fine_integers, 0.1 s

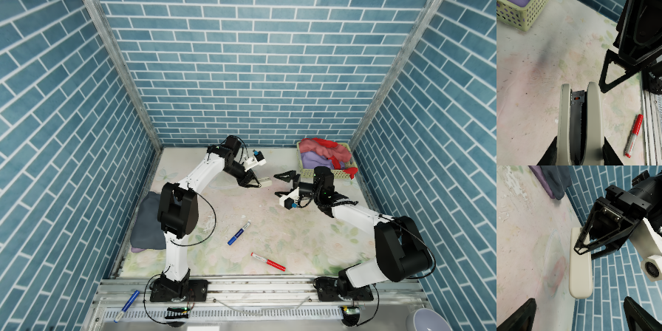R 344 -65 204, 36 90 -26, 36 12 92, 82. L 364 15 192, -9 -76 -65, -90 -21 37, 37. Camera -125 69 895, 64 -2 -77, -1 -100 2
34407,-6521,20411,8118,23118,18803,8241,36426,1530,19222,19330,-12871,4890,3660

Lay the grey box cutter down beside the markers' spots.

34405,-6522,20405,8119,23119,18802,8387,36516,1528,18924,19398,-12866,4798,0
